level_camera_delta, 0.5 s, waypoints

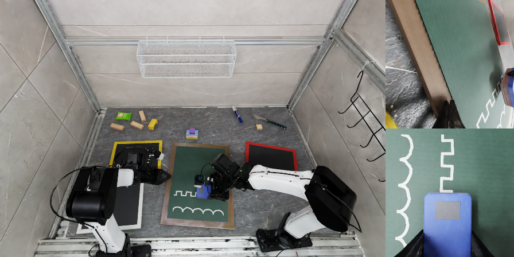R 82 842 324, -45 89 6, 6 -3 100, 54. L -106 872 404, 75 60 26, 65 -66 -38, 0. Camera 898, 1 78 62, 100 -1 0

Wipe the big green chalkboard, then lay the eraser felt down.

R503523498495500493483 L497513492495499504500
